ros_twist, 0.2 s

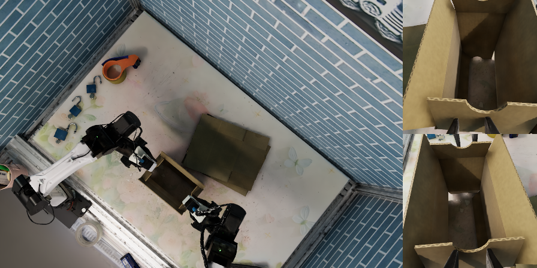R 317 -91 220, 6 79 -61, 100 -8 -1, 24. L 330 101 204, 3 -79 -62, -100 -5 1, 25. Camera 445 -27 1355, 6 5 -100, 62 -79 0

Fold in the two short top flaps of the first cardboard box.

right_twist: {linear: {x: -0.012, y: 0.071, z: -0.083}, angular: {x: 0.01, y: -0.01, z: 0.03}}
right_gripper: {position: 0.024}
left_twist: {linear: {x: -0.013, y: -0.077, z: -0.076}, angular: {x: -0.03, y: -0.01, z: -0.01}}
left_gripper: {position: 0.024}
